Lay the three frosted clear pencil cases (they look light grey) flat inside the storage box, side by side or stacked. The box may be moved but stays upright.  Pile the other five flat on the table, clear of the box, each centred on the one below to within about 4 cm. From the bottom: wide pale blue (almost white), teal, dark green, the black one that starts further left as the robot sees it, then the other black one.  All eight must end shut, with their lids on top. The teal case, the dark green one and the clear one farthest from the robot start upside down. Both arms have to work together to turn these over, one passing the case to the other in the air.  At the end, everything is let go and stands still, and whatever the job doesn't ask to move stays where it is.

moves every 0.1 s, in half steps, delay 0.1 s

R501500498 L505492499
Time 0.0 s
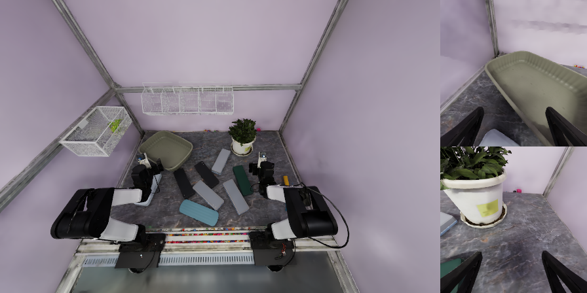C551 R562682367512542590599490492089 L395676362473531591595496530089

R503498499 L512482496498500499500
R505496496 L551478484491502495500
R506494494 L585470474486502492500
R513490489 L618480463478500487500
R517486487 L625496456470496484500
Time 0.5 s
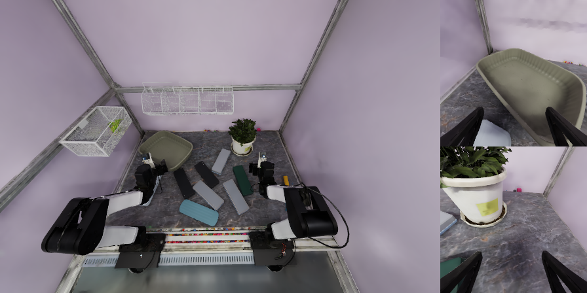C551 R563682366511543590599491492089 L410672359481536591597494523089

R523482481500502500500 L624514446463490485500
R527480479 L619524438459486487500
R533480473496504500500 L613524433458482489500
R538482467492506502500 L611522432460480490500
R538488464489508503500 L610528431459480491500
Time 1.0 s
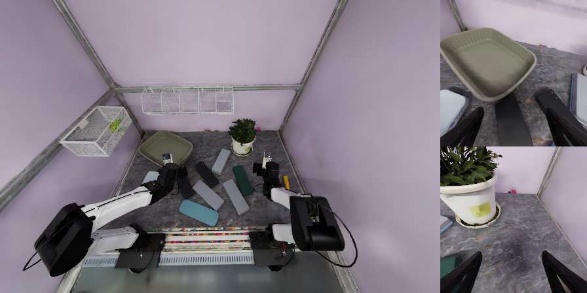C551 R569677363515542589599492487089 L443672350491556582597487519089

R539492463485510505500 L609530428457480493500
R536494463482512506500 L607526427457480493500
R537492466483514509500 L609520428459480494500
R536482471485514510500 L611518424460480492500
R536478471488516512500 L615520422459482491500
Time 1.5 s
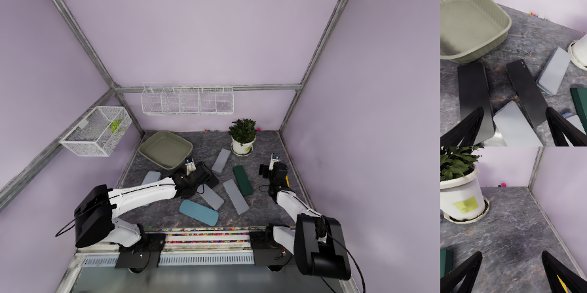C551 R578676356521551584598493480089 L474675339495575566595484525089

R535476470490514513500 L617522419456484492500
R533478468489512514500 L618522420454486491500
R529478471492510514500 L618522417453486493500
R524476475494506510500 L617522414453486493500
R517478480498504508500 L613524414452486494500
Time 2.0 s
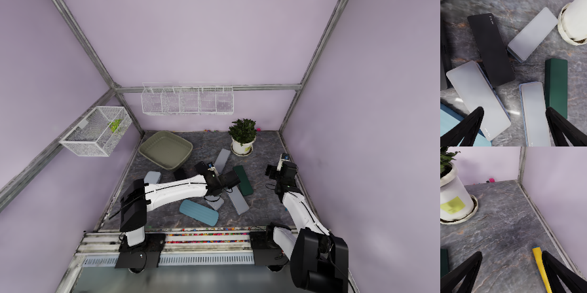C551 R585673350525557578596497471089 L505677326503588546592479533089

R515478483499502506500 L608526413454488495500
R511478490 L591530419456488499500
R510474495 L576534424460488501500
R505474499 L538540441468490506500
R504474500 L508542456475492511500
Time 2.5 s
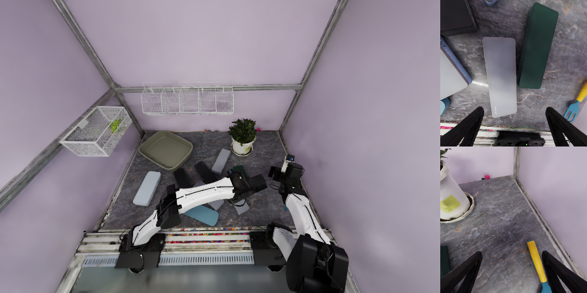C551 R588672347525560576595500469089 L531680315513595527588476541089

R502474504505496499500 L481534470485494514500
R501476505505496499500 L483520482491496511500
R501474505505498499500 L486512489495498509500
R501474505507498497500 L485512491495498509500
R502474508507498497500 L485512491495498509500
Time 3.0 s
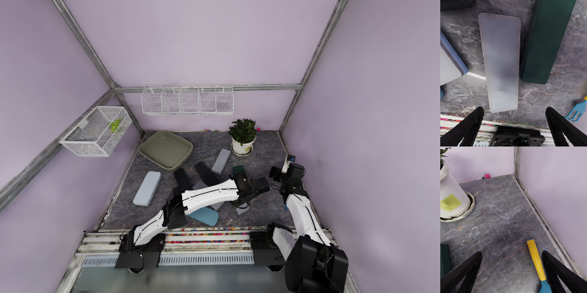C551 R588672346524561576595501469089 L531682312511597522588480544089

R503478507505498496500 L485512491497498510500
R502486504 L486510492497500510500
R502494501 L490510494498500508500
L495508497
hold
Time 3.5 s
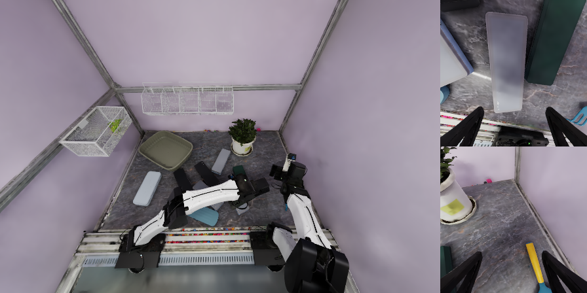C551 R588669347524558577595500470089 L529684311506598520588485545089

hold
L503496502
L503498502
L502500501
hold
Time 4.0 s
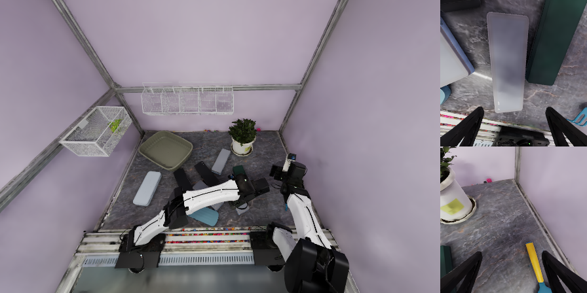C551 R588669347524559577596500470089 L529684311506598520588485545089

hold
L498518496499500502500
L496532495499502506500
L494554494497502510500
L496568495496502511500
L495572497497502512500
L497566498496502511500
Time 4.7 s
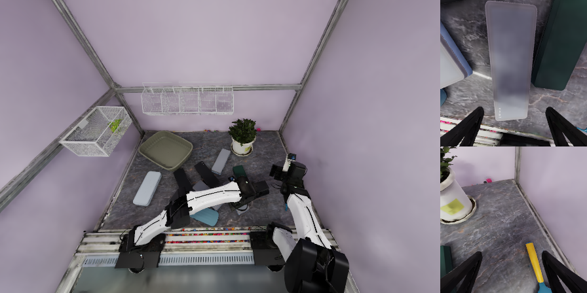C551 R588669347524559577596500470089 L528692310501598519589490545089

L498546499498502508500
L500528500
L504508500
L506498501
L503498502
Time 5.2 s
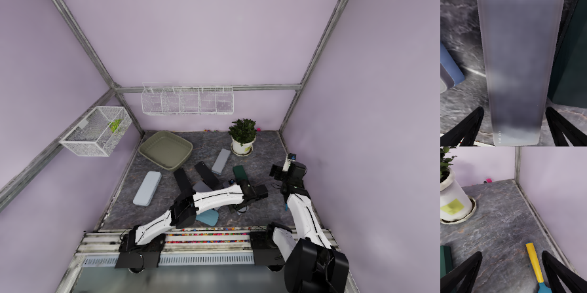C551 R588669347524559577596500470089 L527699310497598517589495545089

L503498502
hold
hold
hold
hold
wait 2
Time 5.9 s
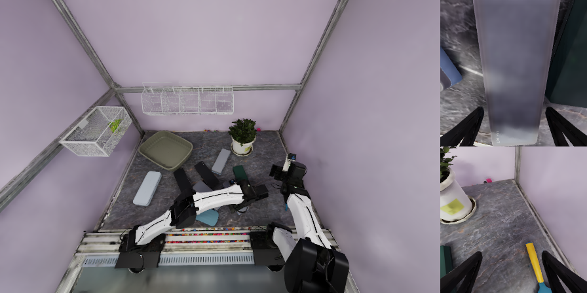C551 R588669347524559577596500470089 L528699310498598517589494545089

hold
hold
L498498499499500502460
L498498499499500502460
L498498499500500500460
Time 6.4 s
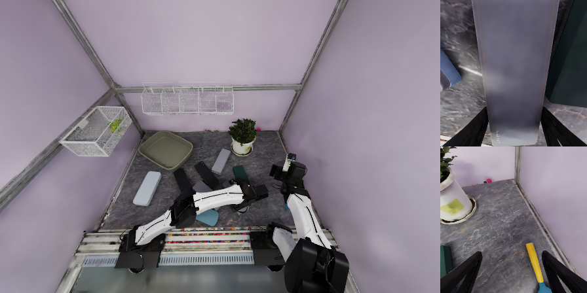C551 R588669347524559577596500470089 L528699310498598517589494544068

L498498499500500500460
L498498499500500500460
L498498499500500500460
L498486499
L498474499502500497490
L496444502502500492490
L492414505506502487490
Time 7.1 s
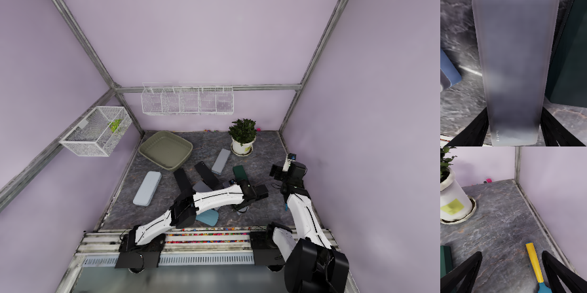C551 R588669347524559577596500470089 L528699310498598517589494544068

L466390526507510485490
L441376548508518484490
L415382572508530486490
L400398601510534487490
L388422608510540492490
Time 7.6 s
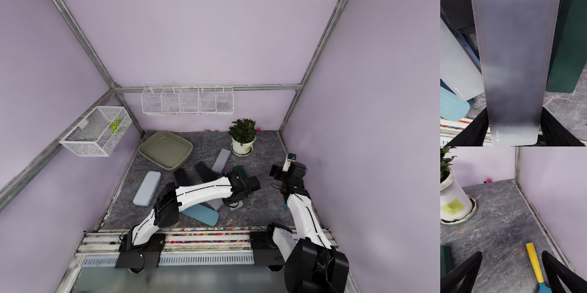C551 R588669347524559577596500470089 L513682317502598518594491534068

L387438602509546496490
L388448596508550498490
L388450596511552497490
L384454596511552497490
L379456596511552497490
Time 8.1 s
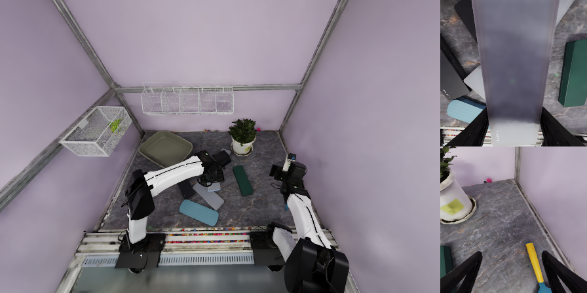C551 R588669347524559577596500470089 L486675336503599516599495512068

L381460597513552498490
L381464594513552498490
L379470593513552498490
L379472593513550498490
L376474593515550498490
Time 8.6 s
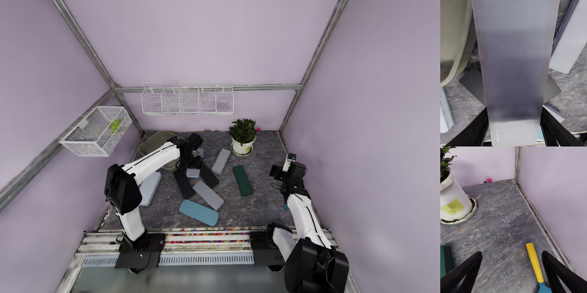C551 R588669347524559577596500470089 L457673354505599515599497489068

L378476595515550498490
L379480600516548496490
L379486604515546498490
L376502601513544498490
L373512594509544501490
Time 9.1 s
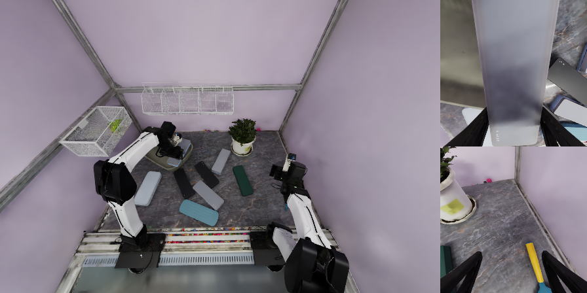C551 R588669347524559577596500470089 L428671371507598518595499468068

L376516589508540498490
L378518586508536498490
L392522575505530496490
L400528566502524497490
L435544545499518495490
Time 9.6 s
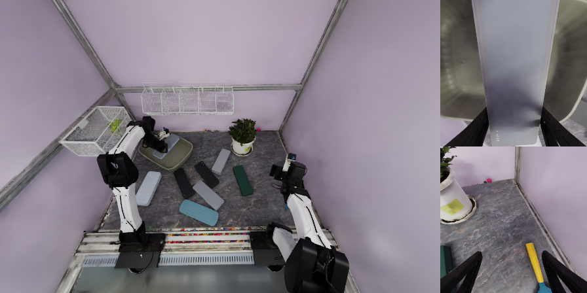C551 R588669347524559577596500470089 L401677387509598518589500454068

L461560526497512493490
L490568508493510491490
L501570510495506492490
L508572514495504492490
L507572516495502492490
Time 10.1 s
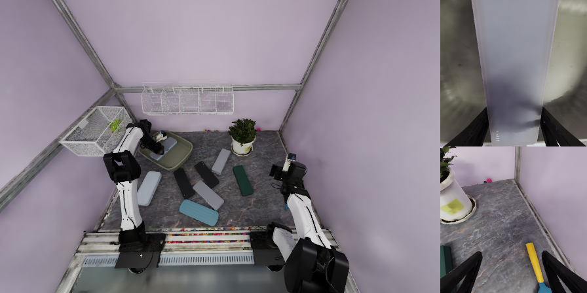C551 R588669347524559577596500470089 L396689388511599510586495450068

L506558518498500492490
L505538519501500494490
L504514521506500494490
L502506520508500495490
L503506518508500495490
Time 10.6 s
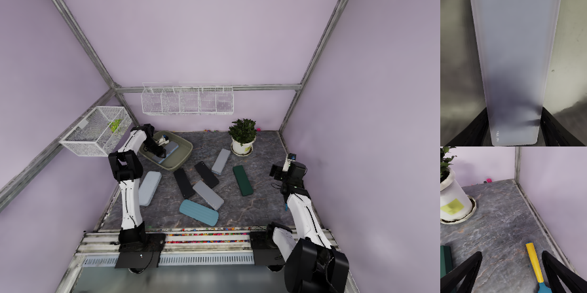C551 R588669347524559577596500470089 L396696388512599506586492450068

L503506518508500495490
L504506516506500494490
L504506516505500496490
L503506514505500496490
L502504513
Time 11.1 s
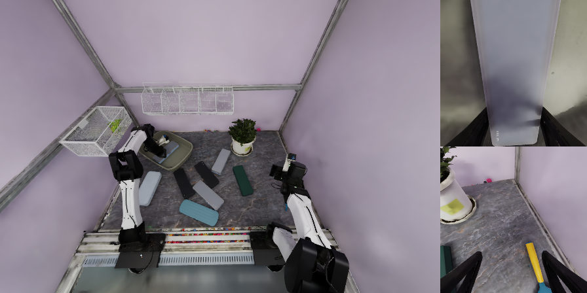C551 R588669347524559577596500470089 L397697389514599507586492450068

L500502507
hold
hold
hold
hold
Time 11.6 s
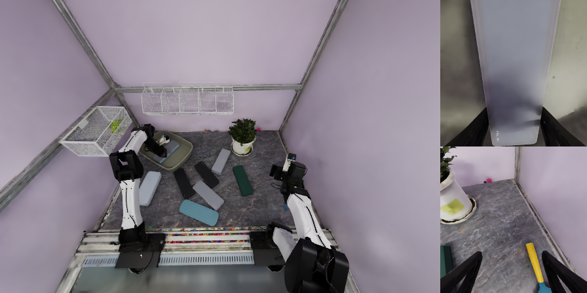C551 R588669347524559577596500470089 L397697390514599508586492450068

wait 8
L498498499500500500514
L498498499500500500513
L498498499500500500512
hold
hold
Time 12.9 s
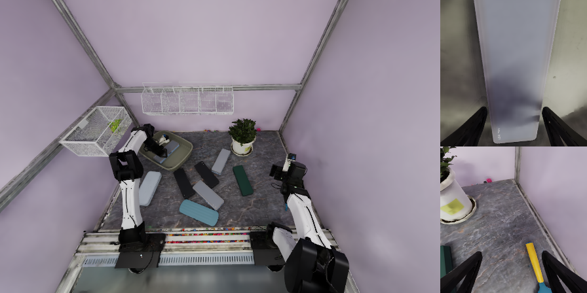C551 R588669347524559577596500470089 L397697390514599509586492450079

hold
L501488498
L501476498503500502500
L501448498508500502500
L502422497512500503500
L521394480512490503500
L541372466513480501500
